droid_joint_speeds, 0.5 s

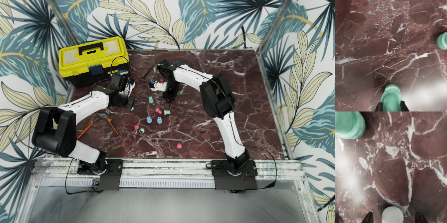R joints 37 131 105 -58 -4 -36, 369 -10 26, 4 13 -99, 96 -28 0, 44. L joints -19 84 47 -27 -1 1, 313 197 63, 39 -13 -91, -34 -94 -1, 17. Camera -159 -24 879, 46 2 -89, 1 -100 -2

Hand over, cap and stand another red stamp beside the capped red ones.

[0.00, 0.00, 0.00, 0.00, 0.00, -0.01, 1.00, 0.01, 0.14, -0.01, 0.01, 0.01, 0.00, 1.00]
